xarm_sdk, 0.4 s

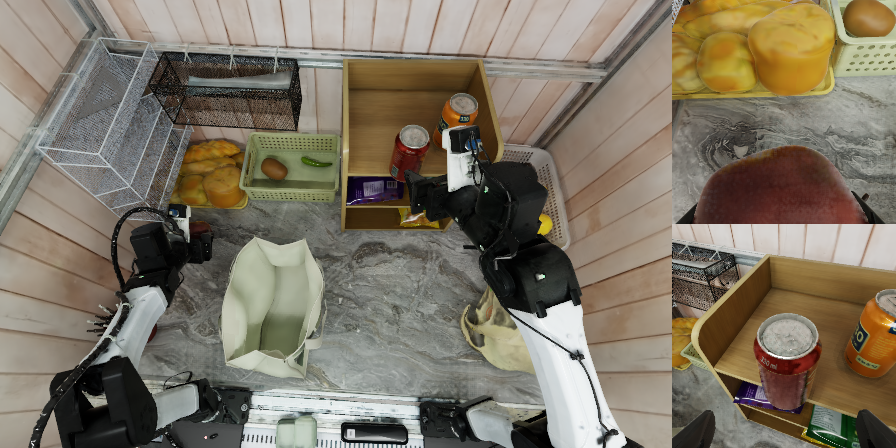R 413 -150 445, 86 33 -38, 36 -93 0, 87. L 395 389 127, 75 3 -66, 0 -100 -3, 78. Camera 73 -2 930, 42 3 -91, 6 -100 0
right.set_servo_cartesian([413.0, -150.2, 445.1, -179.5, -67.6, 20.5])
right.set_gripper_position(792)
left.set_servo_cartesian([394.6, 389.0, 127.1, -177.1, -48.6, -1.9])
left.set_gripper_position(709)

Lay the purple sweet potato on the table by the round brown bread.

right.set_servo_cartesian([413.1, -150.2, 444.9, -179.5, -67.6, 20.5])
right.set_gripper_position(800)
left.set_servo_cartesian([413.0, 403.1, 84.3, -182.9, -39.2, 10.8])
left.set_gripper_position(670)
